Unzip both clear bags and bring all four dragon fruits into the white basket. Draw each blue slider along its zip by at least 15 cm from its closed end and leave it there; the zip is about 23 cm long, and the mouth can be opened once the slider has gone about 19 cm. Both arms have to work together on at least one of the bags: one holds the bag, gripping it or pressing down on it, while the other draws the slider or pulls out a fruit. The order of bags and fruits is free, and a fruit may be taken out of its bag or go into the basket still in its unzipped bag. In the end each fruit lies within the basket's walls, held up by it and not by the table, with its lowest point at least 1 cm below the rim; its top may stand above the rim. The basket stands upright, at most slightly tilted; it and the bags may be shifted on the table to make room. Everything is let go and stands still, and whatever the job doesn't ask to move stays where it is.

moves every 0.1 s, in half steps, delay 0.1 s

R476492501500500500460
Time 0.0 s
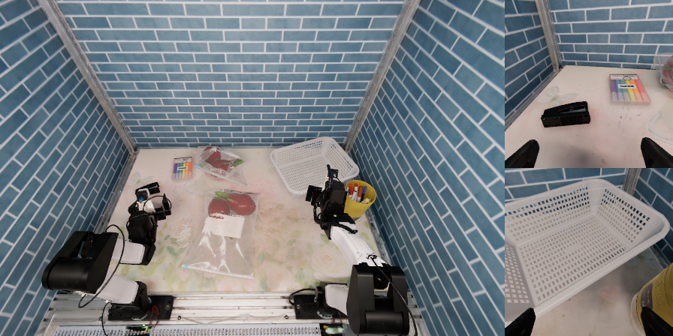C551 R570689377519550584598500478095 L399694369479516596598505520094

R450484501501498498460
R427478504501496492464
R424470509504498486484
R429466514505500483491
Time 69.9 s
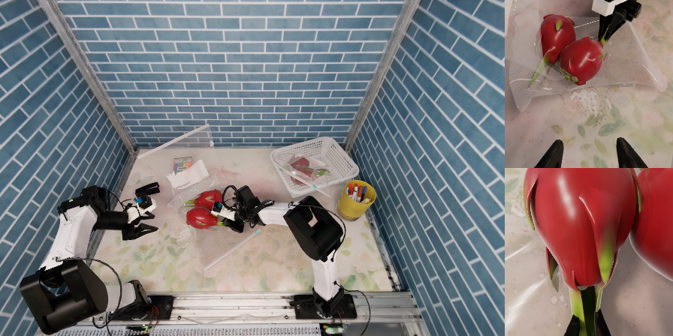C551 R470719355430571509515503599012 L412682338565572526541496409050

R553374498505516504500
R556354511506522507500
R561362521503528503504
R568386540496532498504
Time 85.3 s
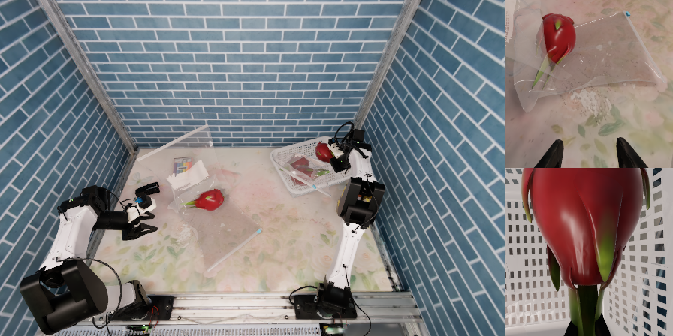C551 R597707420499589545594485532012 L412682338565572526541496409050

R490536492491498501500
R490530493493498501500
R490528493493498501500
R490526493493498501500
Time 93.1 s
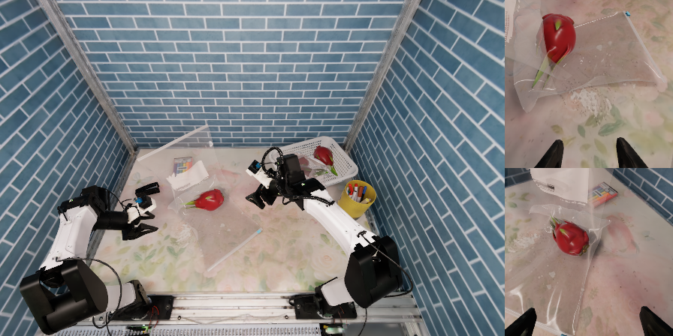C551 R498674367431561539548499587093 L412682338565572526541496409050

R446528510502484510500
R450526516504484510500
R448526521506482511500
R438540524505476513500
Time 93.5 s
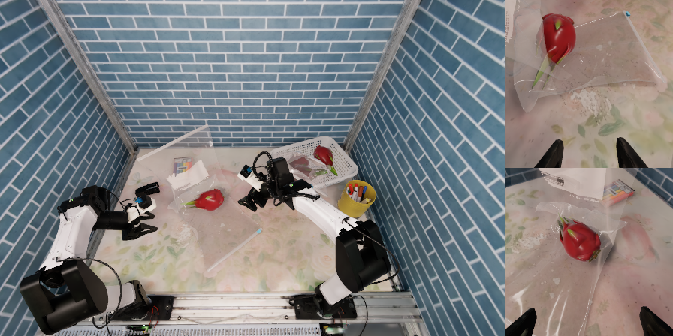C551 R490683369427560532541503591093 L412682338565572526541496409050

R449528518507480509500
R451522523509480510500
R449514528512476512500
R442522534512474512500
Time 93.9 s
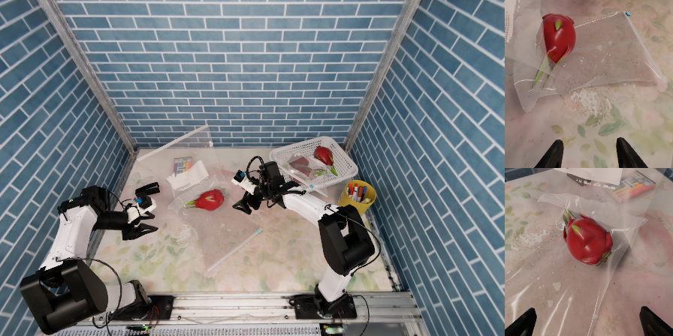C551 R483693370423560523533506594093 L412682338565572526541496409050

R453518528511478511500
R460512522511480509500
R465502520513480510500
R464498524513482510500
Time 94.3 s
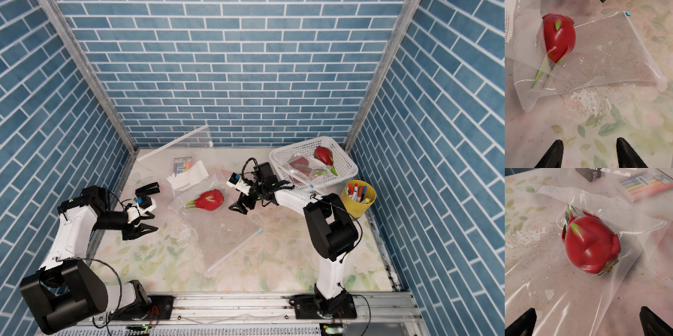C551 R478700374420559516524507597093 L412682338565572526541496409050

R468502519511484509500
R472502514510486507500
R477498514510486507500
R479494515510488507500
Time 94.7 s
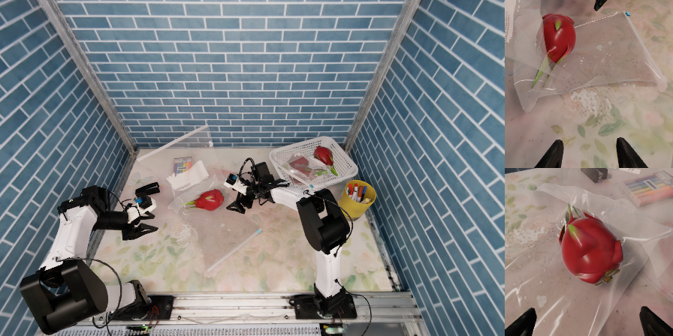C551 R475704375419557512519506598093 L412682338565572526541496409050

R479496515508490508500
R479498513506490507500
R481500514507490505500
R485494511507492505500
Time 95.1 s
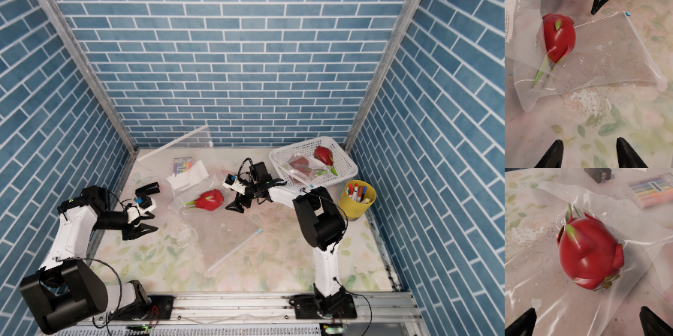C551 R474706377418557510515505599093 L412682338565572526541496409050

R486490507507494505500
R490486504505494504500
R490486504505494504500
R491486507505496504500
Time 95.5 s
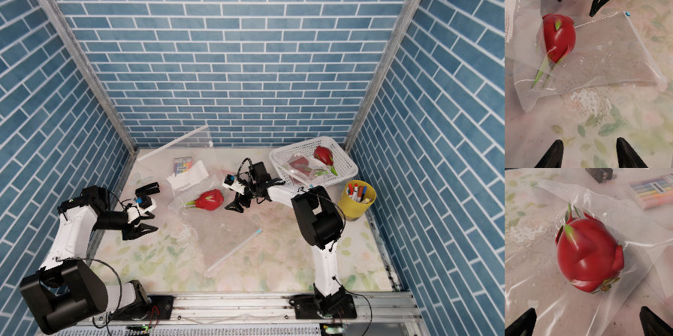C551 R473706377418556510514504599093 L412682338565572526541496409050

R491490505503496503500
R493494501
R496496500
hold
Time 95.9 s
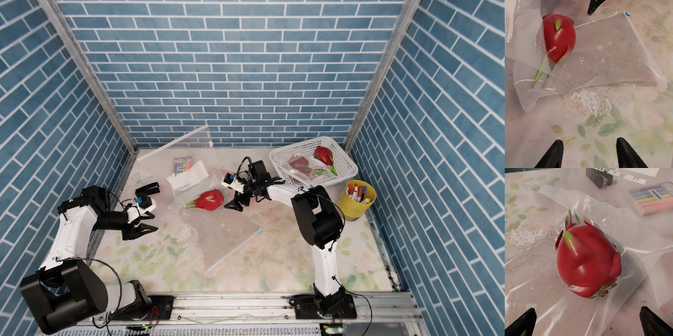C551 R472705378417555509513503599093 L412682338565572526541496409050

hold
hold
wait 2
R487506501
R472510504
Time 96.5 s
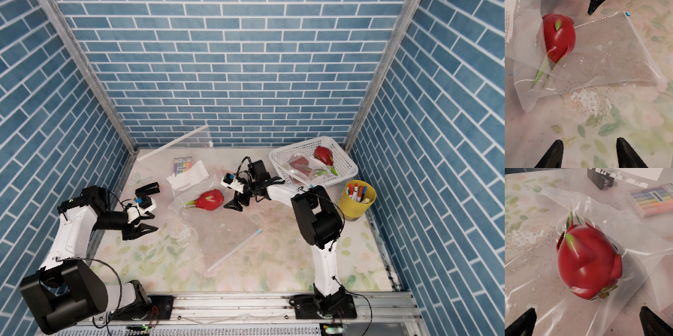C551 R472705378417555509512502599093 L412682338565572526541496409050

R456520505
R450526509
R451528514
R457524519502508501500
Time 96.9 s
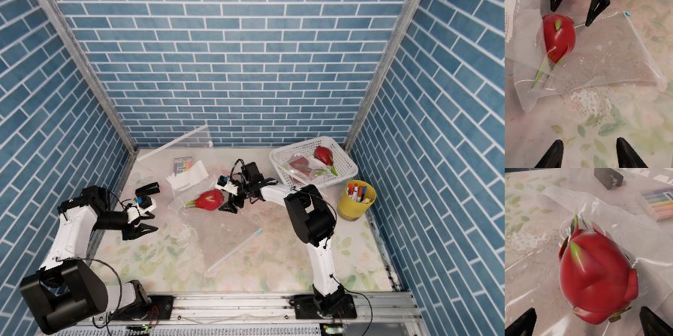C551 R464709376417555505508504600093 L412682338565572526541496409050

R465516522504510502500
R478506521504510502500
R481506520504510502500
R483506519502508501500
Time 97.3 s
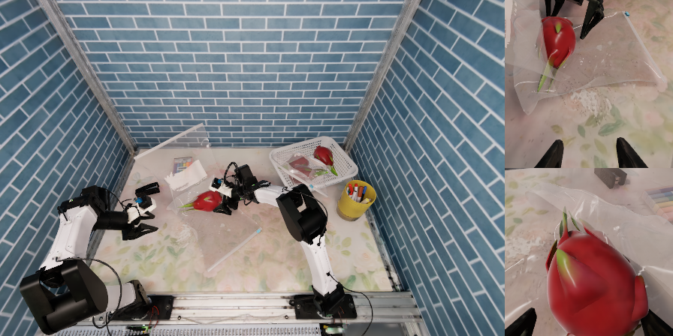C551 R459712377416555506509504600093 L412682338565572526541496409050

R481508518503508499500
R483508515503508499500
R486508513503508499500
R485508515503508499500
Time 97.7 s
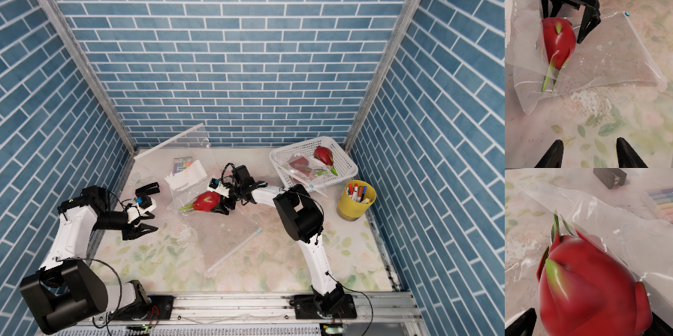C551 R457714377416555506509503600093 L412682338565572526541496409050

R484508517502508501500
R491506516502508501500
R496502514502508501500
R498498514503508499500
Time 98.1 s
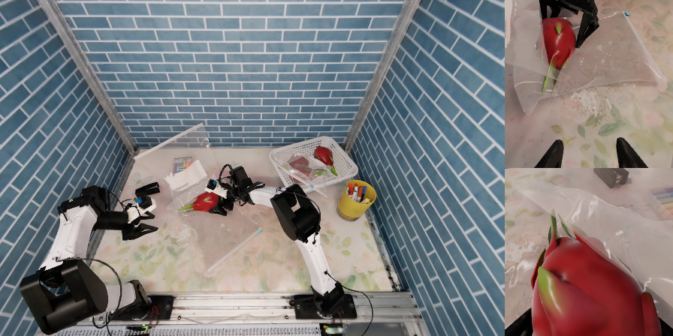C551 R455715378416555506509504600093 L412682338565572526541496409050

R500496515503508499500
R500496515503508499500
R499498513503506499500
R499498508
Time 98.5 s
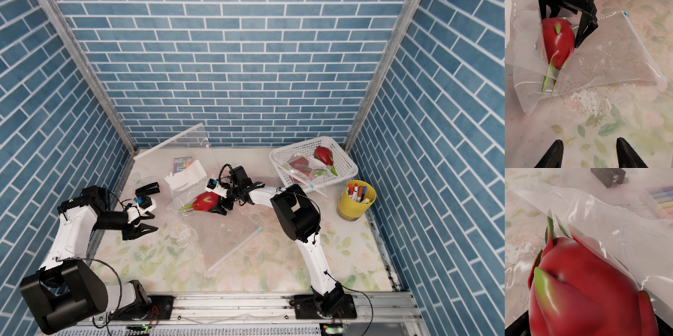C551 R455715379417555508511503599093 L412682338565572526541496409050

R500498506
hold
hold
hold
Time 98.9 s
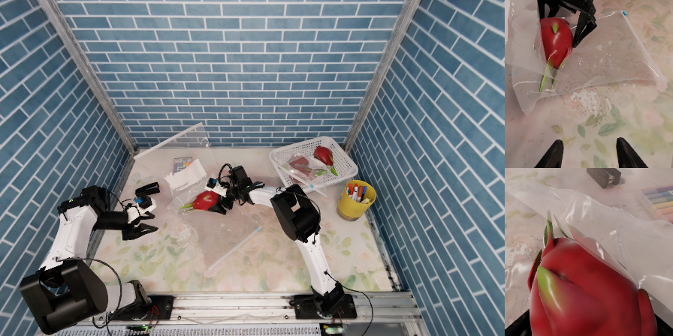C551 R455715380417555509512502599093 L412682338565572526541496409050

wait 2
R501500498500500500494
R501500498500500500494
R501500498500500500488
R501500498500500500488
